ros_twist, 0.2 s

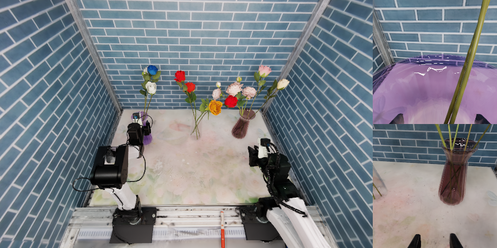R 263 -280 209, 95 10 -30, 10 -99 1, 28. L 475 333 166, 97 11 -23, 11 -99 -1, 69. Camera -145 73 876, 65 -2 -76, -1 -100 1

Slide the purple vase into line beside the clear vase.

right_twist: {linear: {x: 0.000, y: 0.000, z: 0.000}, angular: {x: 0.00, y: 0.00, z: 0.00}}
right_gripper: {position: 0.028}
left_twist: {linear: {x: 0.025, y: -0.019, z: -0.064}, angular: {x: 0.00, y: -0.04, z: -0.11}}
left_gripper: {position: 0.027}
